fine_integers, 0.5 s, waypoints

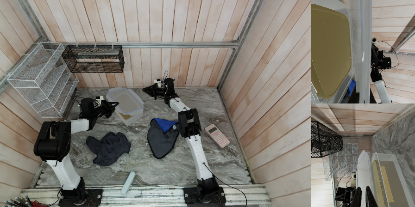R 611 3 131, 29 95 -9, -5 -8 -100, 5. L 481 170 141, 65 -72 -23, 16 -17 97, 8. Camera -122 -64 890, 63 -1 -78, -1 -100 0
61105,308,13139,-16480,2683,-2037,550,48102,16979,14135,17123,6596,5193,804

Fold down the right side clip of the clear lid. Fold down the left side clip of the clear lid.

61063,403,13418,-16474,2650,-2065,496,47587,17819,11193,16982,6493,5153,0
